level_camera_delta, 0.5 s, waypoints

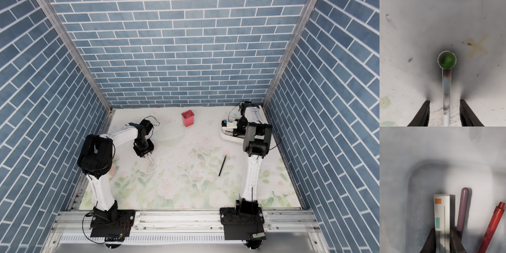R 265 866 608, -21 98 3, 16 0 99, 16. L -285 867 473, 0 100 -1, 81 1 58, 41. Camera 882, -2 79 62, 100 3 0

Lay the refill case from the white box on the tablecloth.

R501452499503500499495 L500500500500500500499
